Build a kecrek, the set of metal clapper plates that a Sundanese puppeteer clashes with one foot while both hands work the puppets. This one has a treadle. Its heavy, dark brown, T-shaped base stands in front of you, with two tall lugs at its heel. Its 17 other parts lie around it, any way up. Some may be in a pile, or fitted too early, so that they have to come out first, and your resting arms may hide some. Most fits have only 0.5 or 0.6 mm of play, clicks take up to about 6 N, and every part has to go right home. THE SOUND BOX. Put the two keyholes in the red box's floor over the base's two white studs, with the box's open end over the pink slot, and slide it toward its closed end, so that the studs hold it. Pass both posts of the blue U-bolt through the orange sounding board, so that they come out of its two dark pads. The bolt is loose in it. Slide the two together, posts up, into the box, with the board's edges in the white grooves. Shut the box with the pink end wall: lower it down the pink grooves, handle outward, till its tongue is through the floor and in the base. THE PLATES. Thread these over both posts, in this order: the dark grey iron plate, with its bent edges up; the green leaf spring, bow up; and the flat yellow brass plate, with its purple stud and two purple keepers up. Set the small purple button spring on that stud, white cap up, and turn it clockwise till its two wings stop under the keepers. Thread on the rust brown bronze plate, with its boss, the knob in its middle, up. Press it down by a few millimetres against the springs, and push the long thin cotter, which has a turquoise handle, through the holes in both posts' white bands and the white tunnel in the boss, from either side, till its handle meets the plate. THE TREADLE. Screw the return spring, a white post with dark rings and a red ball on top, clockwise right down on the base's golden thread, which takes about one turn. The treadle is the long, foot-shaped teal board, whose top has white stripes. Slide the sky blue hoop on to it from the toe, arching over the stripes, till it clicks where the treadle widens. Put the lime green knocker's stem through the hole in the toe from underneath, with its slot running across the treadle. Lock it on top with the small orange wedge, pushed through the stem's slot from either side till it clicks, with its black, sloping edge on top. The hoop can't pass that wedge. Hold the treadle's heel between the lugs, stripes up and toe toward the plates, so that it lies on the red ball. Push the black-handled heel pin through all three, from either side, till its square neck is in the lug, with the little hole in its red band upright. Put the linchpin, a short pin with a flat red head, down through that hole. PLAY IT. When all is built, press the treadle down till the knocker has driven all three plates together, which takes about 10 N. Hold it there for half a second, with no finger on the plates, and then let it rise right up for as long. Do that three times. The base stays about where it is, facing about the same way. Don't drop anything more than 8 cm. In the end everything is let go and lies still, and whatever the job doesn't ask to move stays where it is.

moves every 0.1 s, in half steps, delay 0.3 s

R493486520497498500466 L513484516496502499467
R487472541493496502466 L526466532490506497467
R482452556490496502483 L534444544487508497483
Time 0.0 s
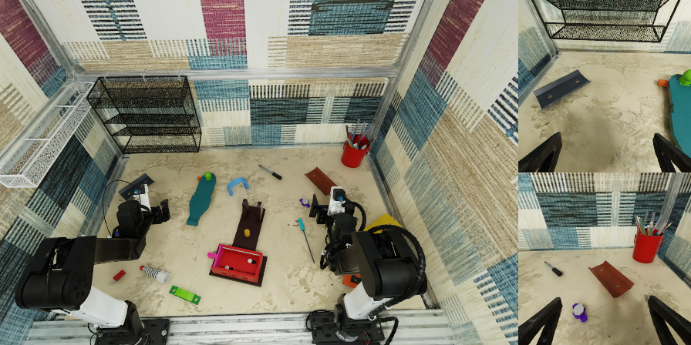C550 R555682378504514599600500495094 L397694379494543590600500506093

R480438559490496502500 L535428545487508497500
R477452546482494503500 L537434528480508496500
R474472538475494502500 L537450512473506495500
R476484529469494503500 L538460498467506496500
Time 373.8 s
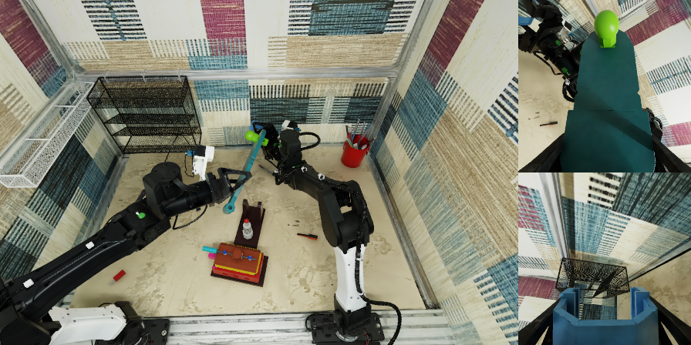C550 R493653428444511582527596506085 L487624349588510545530413462078

R517366449527490533490
R523362435529488537490
R527350427532486540490
R520366436530488530490
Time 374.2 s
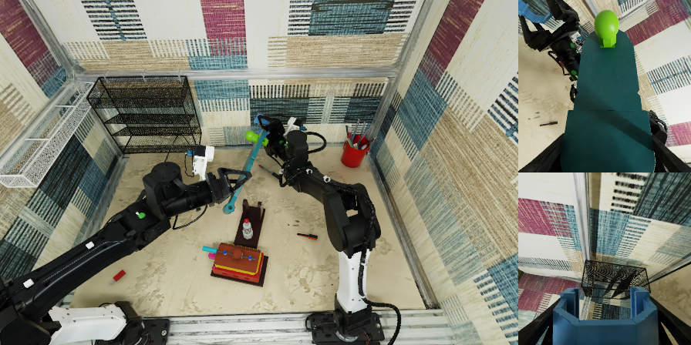C550 R496642424443496582511599513085 L487624349588510545530413462078

R518368437530488530490
R517372426530486530490
R520376410530484533490
R524370400531482534490
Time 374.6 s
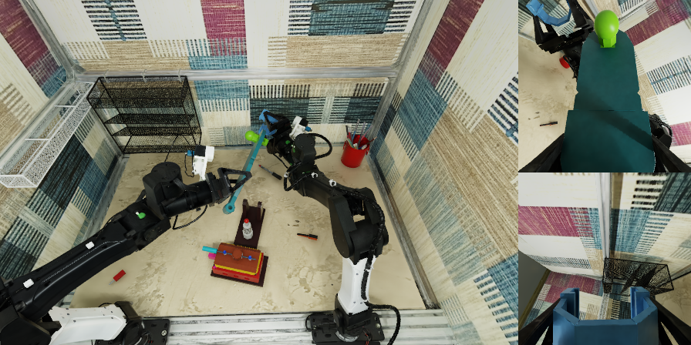C550 R499632418441483579496598518085 L487624349588510545530413462078

R518380419529486527490
R513396441526490519490
R504414433523490516490
R498430418520490514490
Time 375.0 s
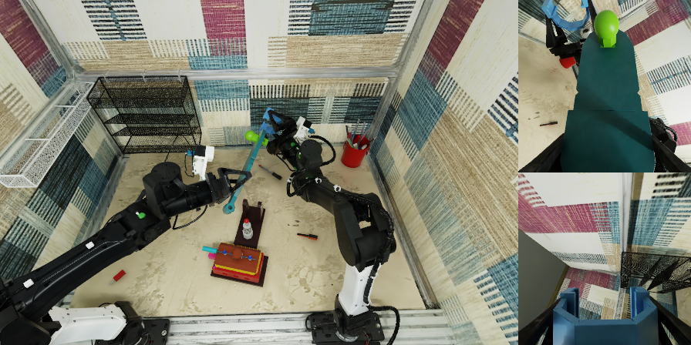C550 R501624410440471575482596523085 L487624349588510545530413462078

R496430408520490514490
R493420408524490515490
R494420430523492514490
R497434441519496511490
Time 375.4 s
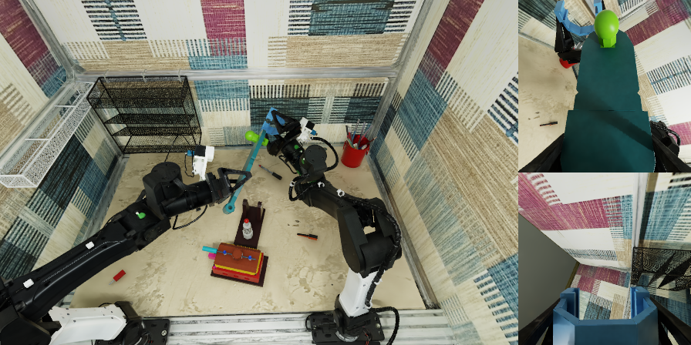C550 R502621405440465572477594525085 L487624349588510545530413462078

R498446449516498508490
R497452448515498507490
R498450449515500507490
R500446450515500507490
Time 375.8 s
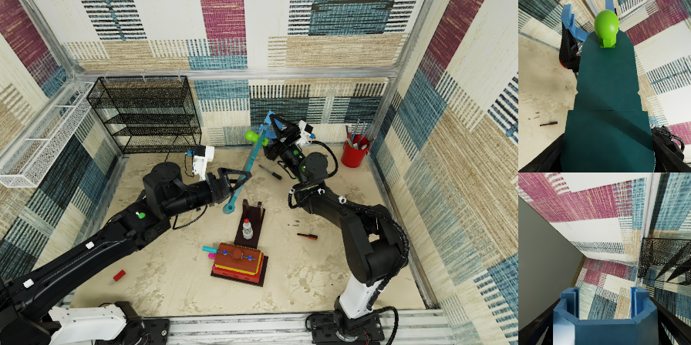C550 R499617397438461568472592528085 L487624349588510545530413462078

R502446454516502506490
R502446454516502506490
R500450456516502506490
R504450461516502506490
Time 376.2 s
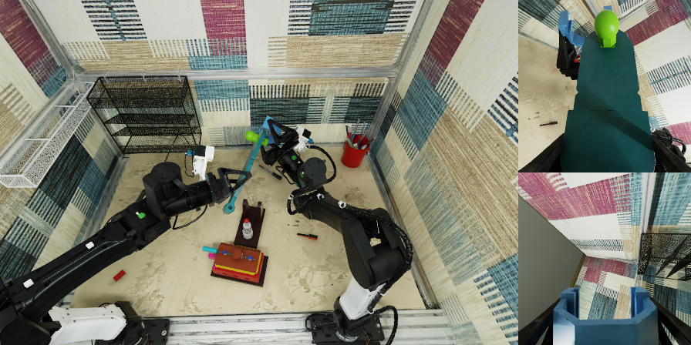C550 R498619393438461568471592527085 L487624349588510545530413462078

R504446467517502504490
R509446471517502504490
R509446471517502504490
R507446472517502504490
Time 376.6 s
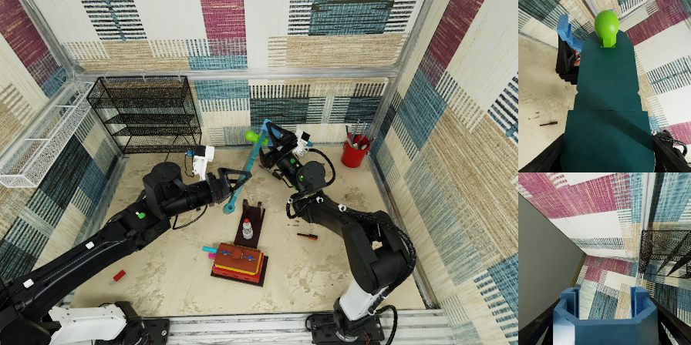C550 R497619391438461568471592527085 L487624349588510545530413462078

R507446472517502504490
R506452474515502504490
R501464480512500502490
R499482492
hold
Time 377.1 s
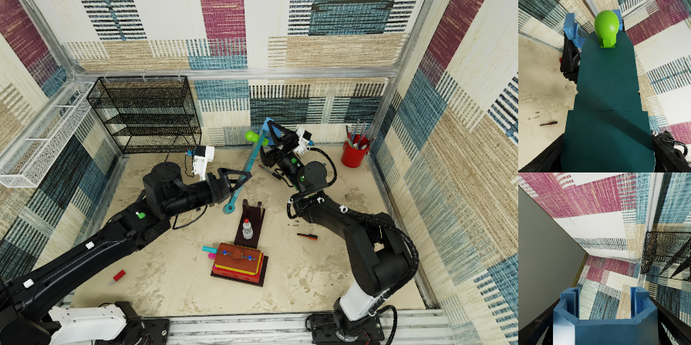C550 R498615389439457567470590530085 L487624349588511545530413462078

R498504506
R498504506
R498504506
R498504506
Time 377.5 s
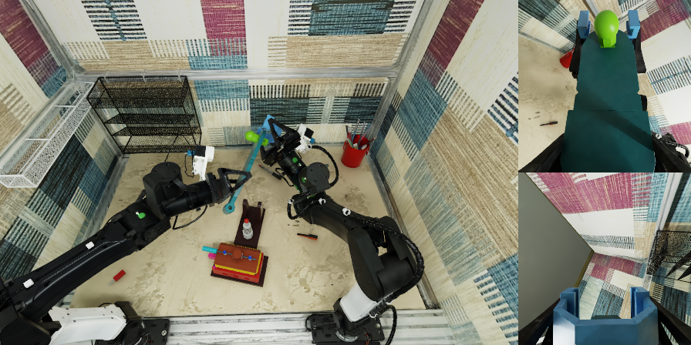C550 R498611386440454565469589535085 L487624349588511545530413462078

R498504506
R498504506
R499502504
R499504504
R499504504
R500504503
R500504500
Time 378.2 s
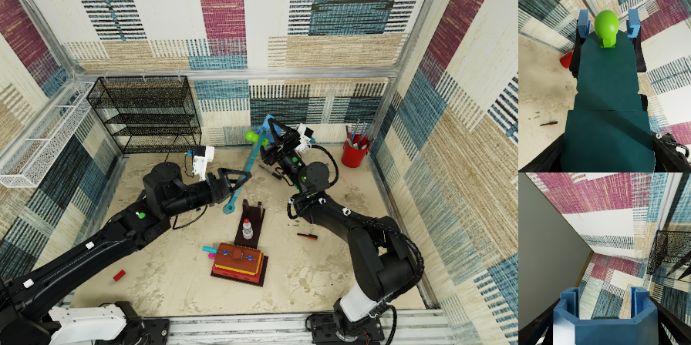C550 R498611387440454565470589535085 L487624349588511545530413462078

R501506498
R501506496
R502508494
R502506494
R501506493
R502508494499502502490
R504510495
R507508495
R506506492
R504504493
R502504491
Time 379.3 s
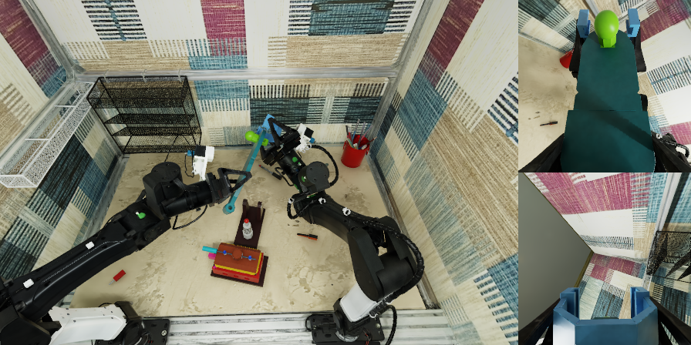C550 R498611387440454565470589534085 L487624349588511545530413462078

R502502491
R499504492
R504504493
R505504494
R505504494
R505504494
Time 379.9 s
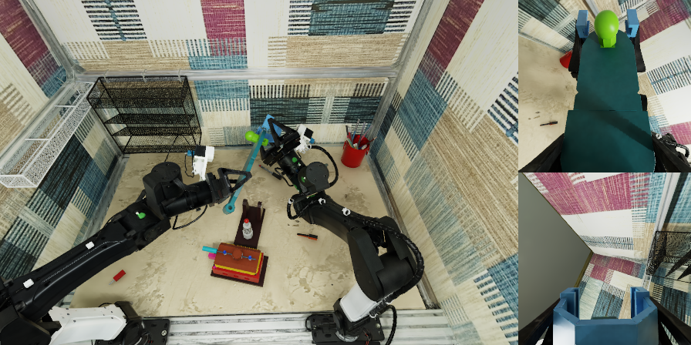C550 R498612387440454566470589534085 L487624349588511545530413462078

R505504494
R505504494
R505504494
R505502494
R505496494
R505492494
R505490494
R504490495
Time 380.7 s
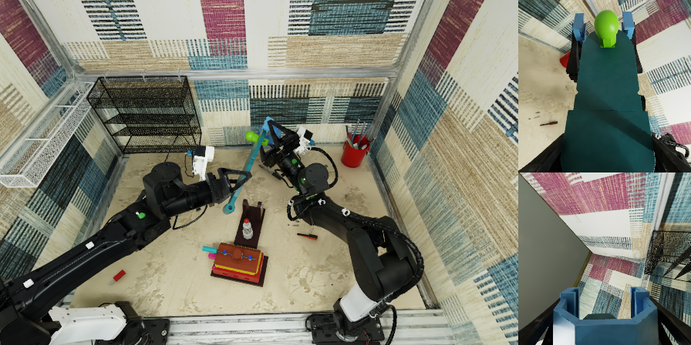C550 R498613387440455566470590533085 L487624349588511545530413462078

R504494498
hold
hold
hold
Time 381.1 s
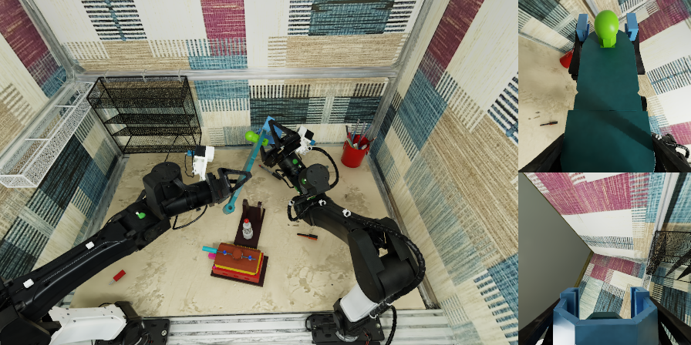C550 R498612386440454566469589534085 L487624349588511545530413462078

hold
R496502499
R494504495501498498490
R494504492
R493504489
R493504489 L499500502
R493500486 L497500503
R492498488
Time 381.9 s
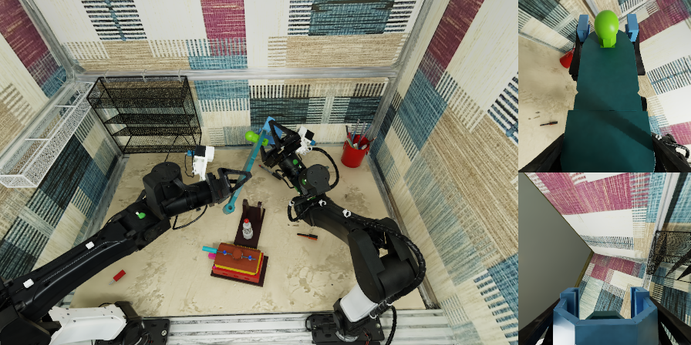C550 R498612386440454566469589534085 L487624349588511545530413462078

R489498488
R491496489
R493498489
R496498489
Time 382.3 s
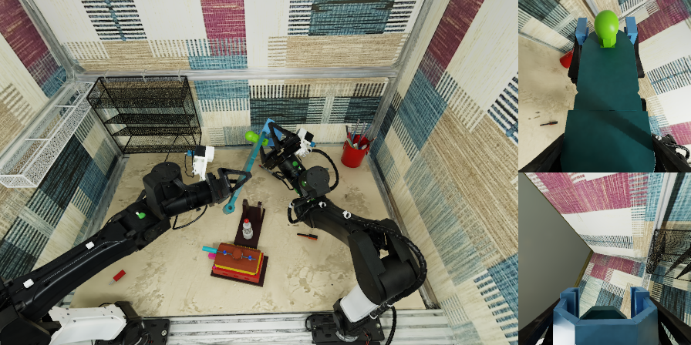C550 R498613385440454566469589534085 L487624349588511545530413462078

R496502489
R492504491
R489502491
R488498490501498498490
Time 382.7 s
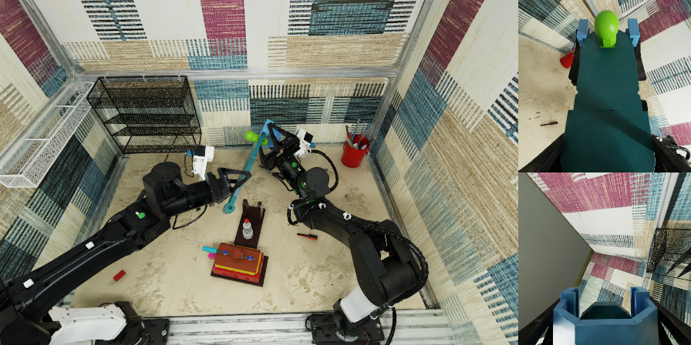C550 R498613383440454565469589534085 L487624350588511546530413462078

R487498487
R489498485
R490502484
R486502486503494497490
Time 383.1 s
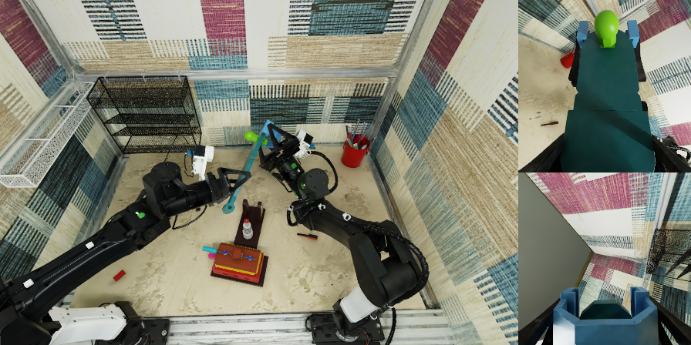C550 R498613383441454566469589534085 L487624350588511546530413462078

R482502485503494497490
R480500483503494497490
R480498483503494497490
R483500480503492497490
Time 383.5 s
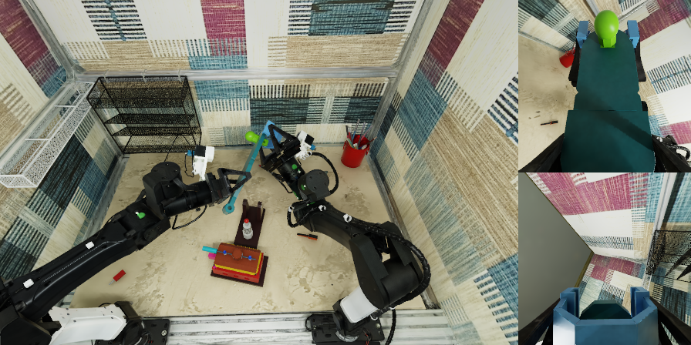C550 R498613383442454567469589535085 L487624349589511545530413462078

R485502480503492497490
R481502479503492497490
R477500478503490497490 L500496503
R475500477504490495490 L499496504
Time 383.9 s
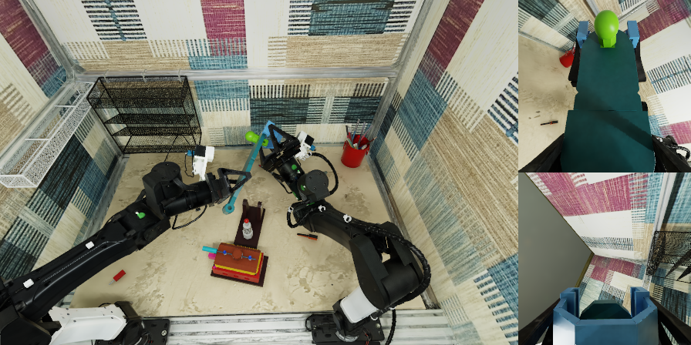C550 R498613383443454568469589534085 L487624349589511545530413462078

R475500477504490495490 L499496504
R475500477504490495490 L500496503
R475500477504490495490 L499496504
R475500477504488495490 L499496504
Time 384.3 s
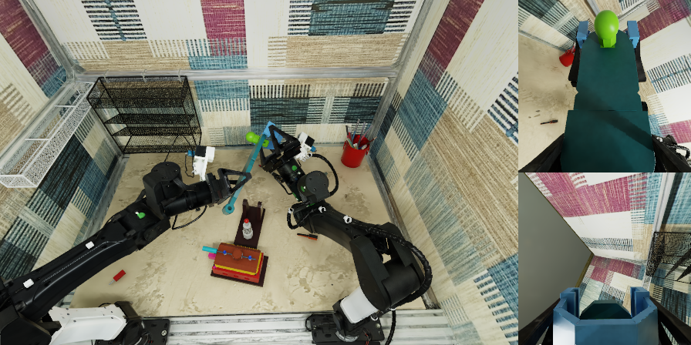C550 R499614382443454568469589534085 L487624349589511544530413462078

R475500477504488495490 L499496504
R475500477504488495490 L499496504
R474500478504488495490 L499496504
R474498478505488494490 L499496504
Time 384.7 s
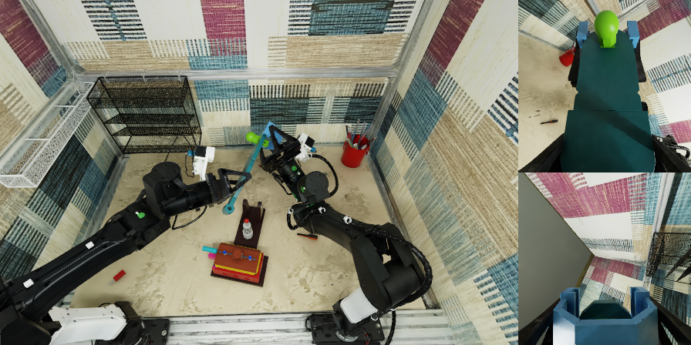C550 R499614382444454569469589534085 L487624349589511544530413462078

R475498480505488494490 L499496504
R475498480505488494490 L499496504
R475498480504488495490 L499496504
R475498480504488495490 L499496504
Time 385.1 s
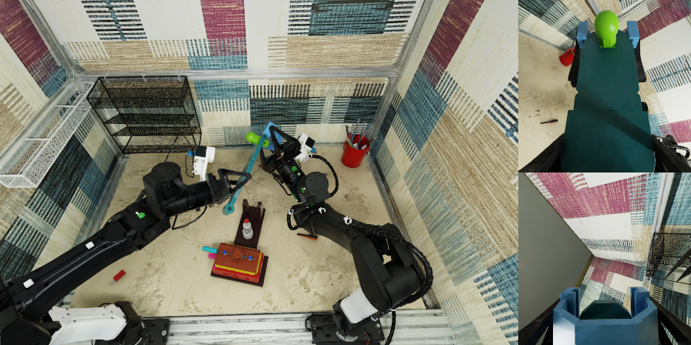C550 R499614382444454569469589534085 L488624349589511544530413462078

R475498480505488494490 L499496504
R475498480505488494490 L499496504
R475498480505488494490 L499496504
R475498480505488494490 L499496504
R475498480505488494490 L499496504
R481496489504488495490 L500496503
R484496497504490495490 L502496504
R484496497504488495490 L502496504
R486494501504490495490 L502496504
R488492508504490495490 L502496504
R489492509504490495490 L502496504
R490492515502490494490 L500496503
R493494520501492496490
R495496525500494497490
R496500523
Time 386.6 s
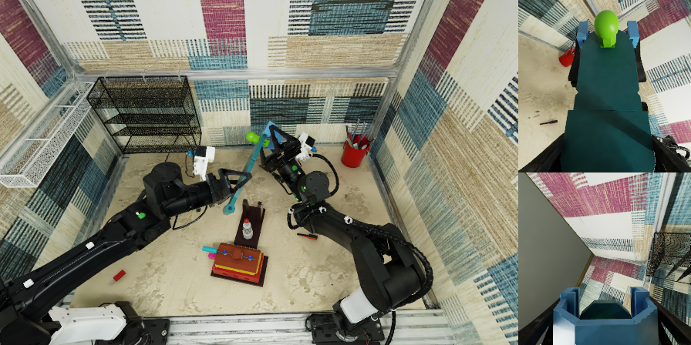C550 R499613382443454568470589535085 L488624349589511544530413461078

R498502522 L500504500
R499504520 L500504500
R499502520 L501504498
R499502520 L500504500
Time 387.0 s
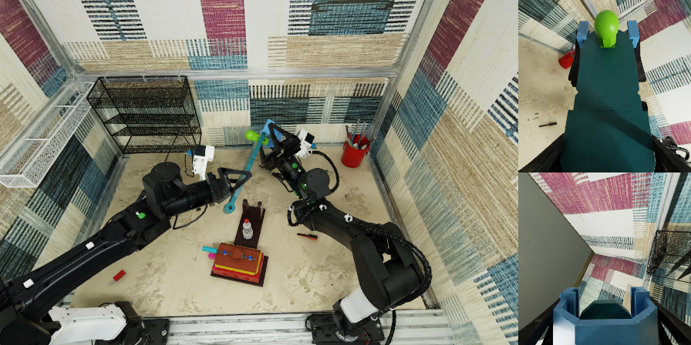C550 R498612383442454567470589535085 L488623349589510545530413461078

R499502520 L500504500
R499504517 L500506497
R503506513 L502506494
R505506509 L504506493
R505504509 L504506493
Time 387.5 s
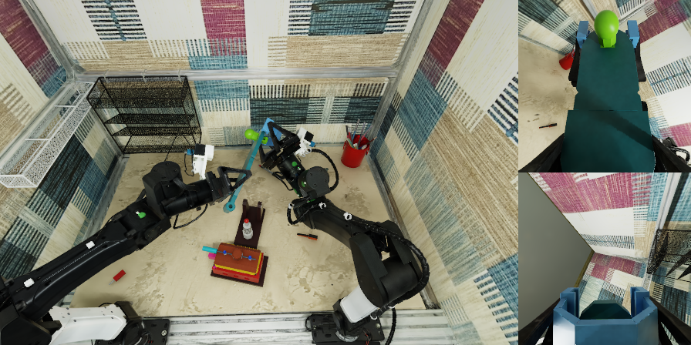C550 R498612384440454565470589535085 L487623350588510546530413461078

R505504509 L504506493
R506502508 L504506493
R506502508 L504504493
R506502508 L504504493
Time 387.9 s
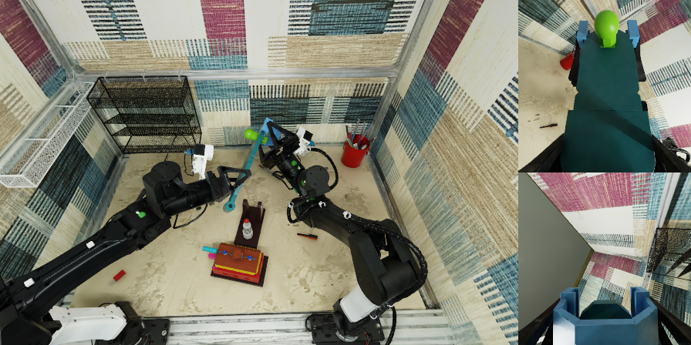C550 R497612384439454565470589534085 L487623350588510547530413462078

R508500506 L504502493
R508498506 L504502493
R507498504 L502500494
R507496504 L502500494
R506496502 L501500496
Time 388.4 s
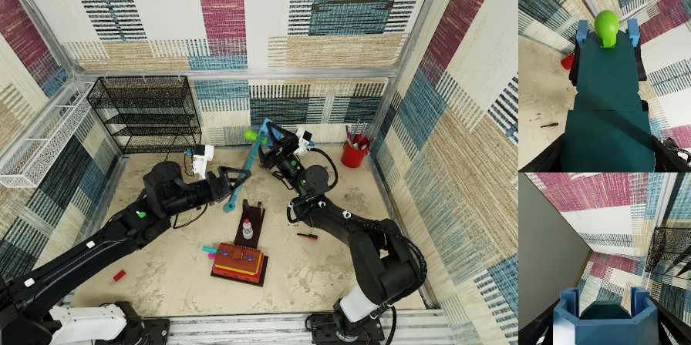C550 R497613384439455565470589533085 L487624350588511547531413462078

R506496502 L501500496
R504498501
hold
hold
hold
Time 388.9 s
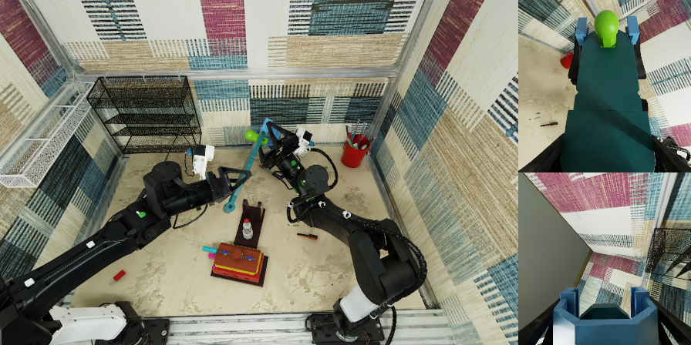C550 R497613385439455566470589533085 L487624350588511546530413462078

hold
R498498496
R495498493
R496498492
R499500492
R496498489
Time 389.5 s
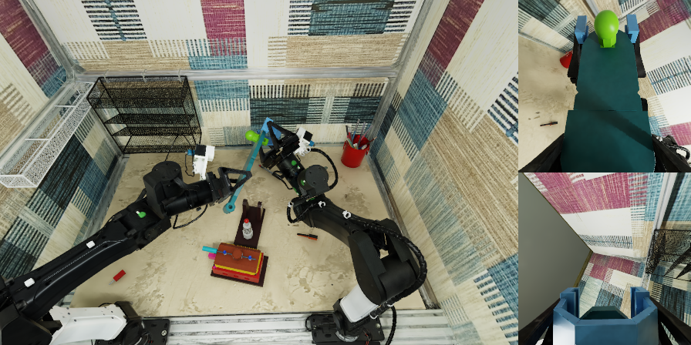C550 R497613385440455566470589534085 L488624350588511545530413462078

R495498488
R494498485
R494500485
R497500485
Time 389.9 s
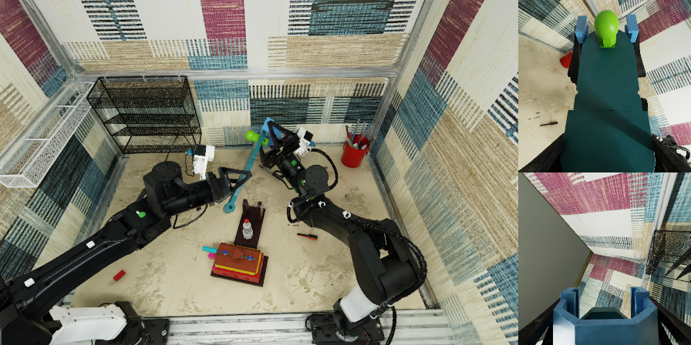C550 R498613385441455567470589534085 L488624350588511545530413462078

R498500483
R497500482
R495500481
R495502481
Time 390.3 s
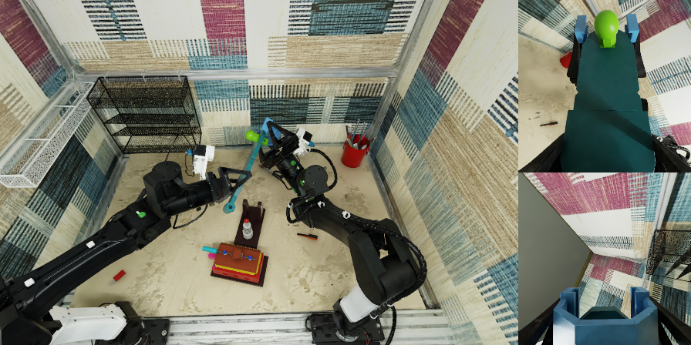C550 R497612385441455567469589533085 L488624350588511545530413462078

R495502481
R498504480
R497504479
R498504480
R497504482
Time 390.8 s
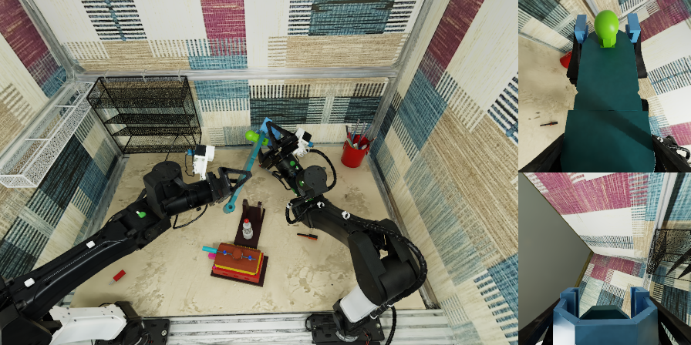C550 R497612385441454566469589533085 L488624350588511545530413462078

R498504483
R498504483
R498504483
R497502485
R496500489
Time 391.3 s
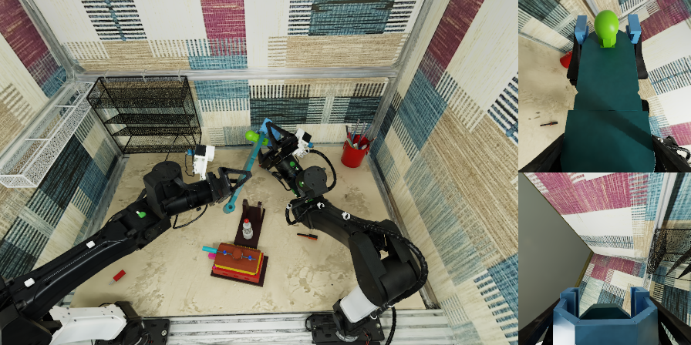C550 R497612384441455567469589533085 L488624350589511545530413462078

R495500491 L497498503
R494500492 L499498504
R494500495 L499498504
R494500495 L498498506
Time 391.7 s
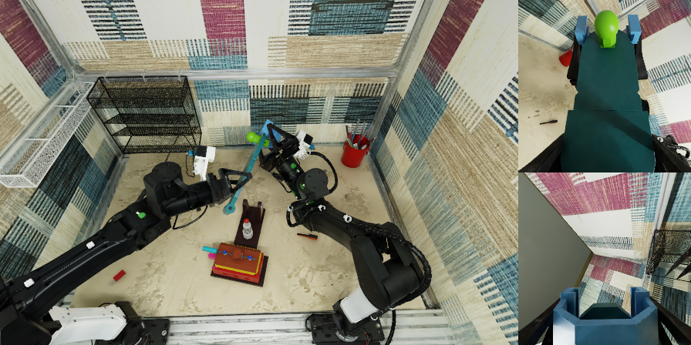C550 R497613383442455568470589534085 L488624349589511544530413462078

R494500495 L498498506
R494500495 L499498504
R494500495 L499498504
R494500495 L499496504
R494500495 L499498504
R494500495 L499498504
R494500495 L499498504
R495500496 L499498504
R495500496 L499498504
R497500497 L499498504
R501500498 L499498504
L499498504
R504502498 L499498504
R504502498 L499498504
R504502498 L499498504
R505502497 L499496504
R505502497 L499496504
R507502498 L499496504
R506502499 L498496506
R504502501 L496496507
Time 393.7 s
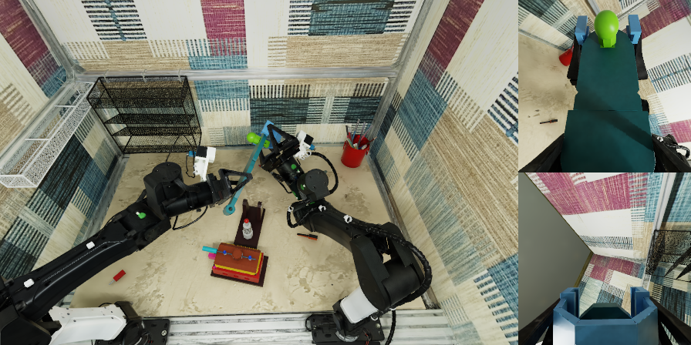C550 R498613383442455567470589534085 L488624348589511544530413462078

R504502501 L496496507
L496496507
R504502501 L496496507
L496496507
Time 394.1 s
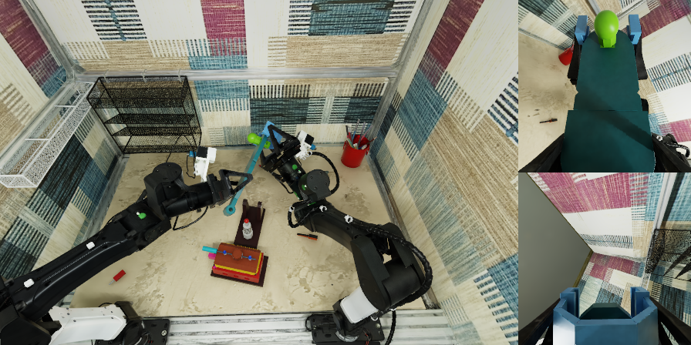C550 R498613382441455566470589535085 L488624348589512543530413462078

L498494506
L496494507
L496494507
L498494506
L496494505
L496494505
L496494505
L496494505
R501496508 L496494505
R501494514 L496494505
R501494514 L496494505
R501490521 L496494505
R499488526 L496494505
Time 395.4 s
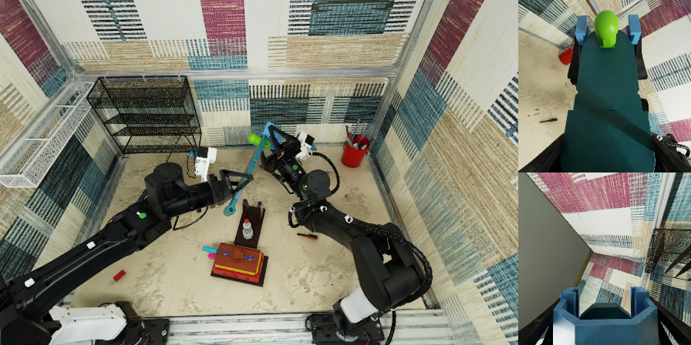C550 R498614382440455566470589534085 L488625348589512543530412462078

R501490527 L497496503
R502496525
R502502523 L500504500
R501502521 L500506500
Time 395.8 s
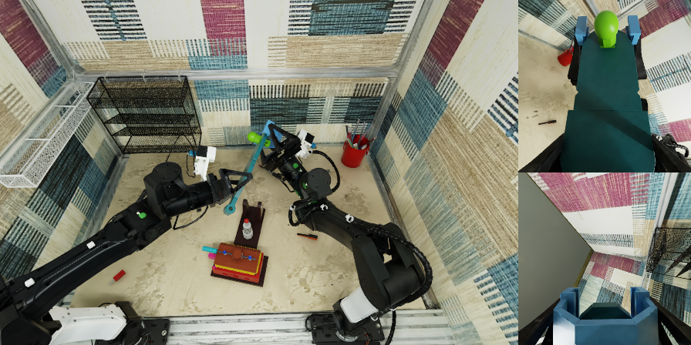C550 R498612382439454565470589534085 L488624349589510544529413461078

R499502517499504502490 L500504500
R499502517 L500504500
R497504516 L500504500
R497504516 L500504500
R497504513 L500504500
R497504513 L500504500
R497504513 L500504500
R497504513 L500506500
R497504513 L500506500
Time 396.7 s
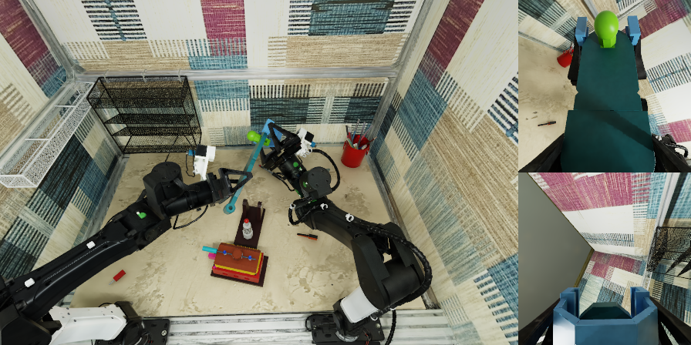C550 R498612383439454565470589534085 L488623349589510544529413461078

R497502513 L500504500
R499498510
R502494507 L503500497
R505492504 L504498495
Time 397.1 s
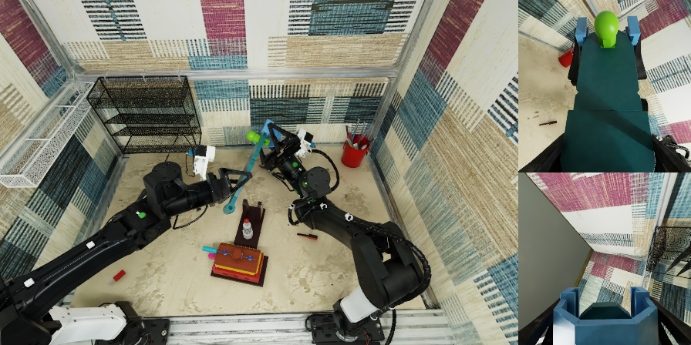C550 R497613383439455565469589533085 L488624349589511545530413462078

R505492504 L504498493
R505492504 L504498493
R506494502 L504498493
R506496502 L504500493
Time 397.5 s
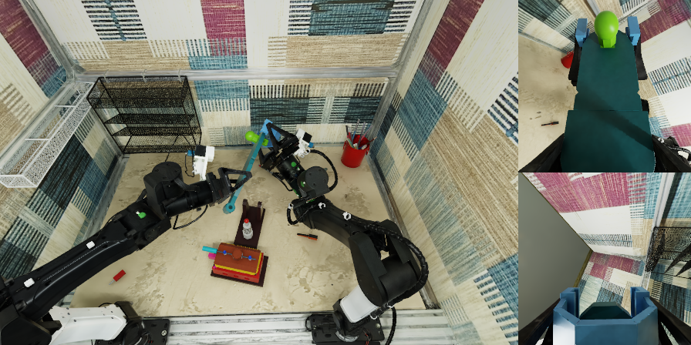C550 R497613384439455566469589532085 L487624350588511546531413462078

R506498502 L504502493
R506498502 L504502493
R504498501 L504502493
R503498503 L505502491
R503500503 L505504491
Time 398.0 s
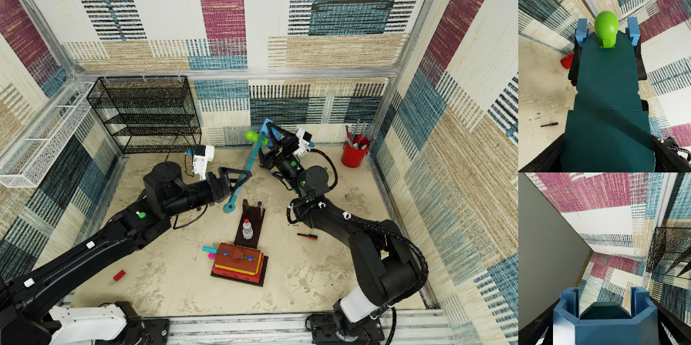C550 R497612384439455565469589533085 L487624350588511547531413462078

R503500503 L505504491
L505504491
R502500501 L505504491
R501500498 L505504491
L505504491
R500502497 L505504491
R499502494 L504504493
R498504493 L504504493
R496506492 L504506493
R496506489 L504506493
R495510488 L504506493
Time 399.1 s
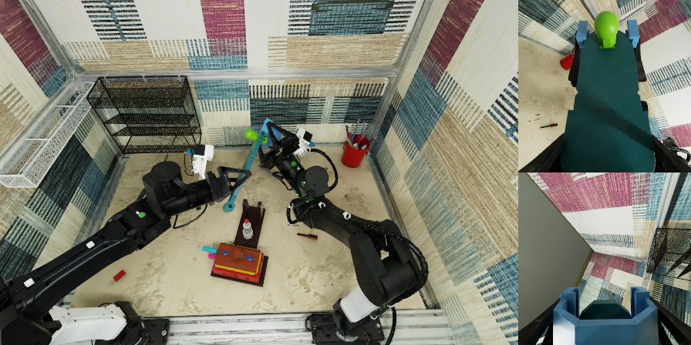C550 R497612384440454565470589534085 L487623350588510547530413461078

R495514488 L505506491
R494516485 L504506493
R494516482 L505506494
R496514483 L505506494
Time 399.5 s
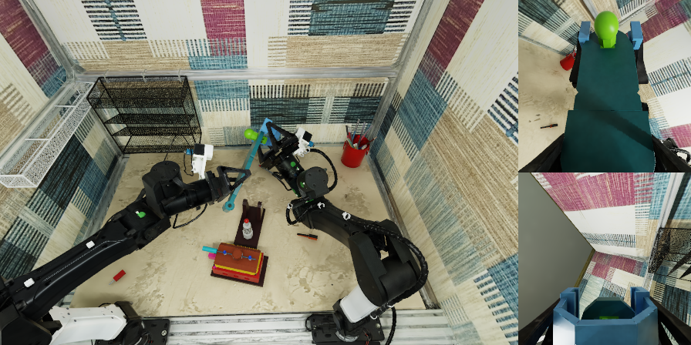C550 R497611383440453565469588536085 L487623350588510547530413461078

R497510487 L505506494
R501508490 L503506497
R501508490 L503506497
R499508492 L501506498
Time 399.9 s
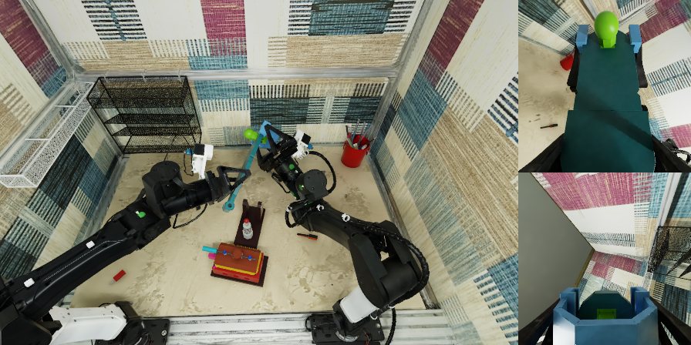C550 R496612382440453565469588536085 L487623350588510547530413461078

R499508492 L501506498
R498508493 L501504498
R497506495 L500504500
R497506497 L499504502
R496504499 L499504502
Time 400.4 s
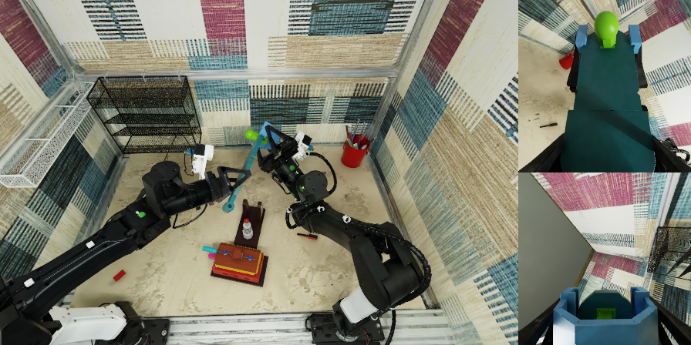C550 R496613381441453566469588535085 L487623350588510546530413461078

L499504502
hold
hold
R493502499500496500490 L496498507501496498490
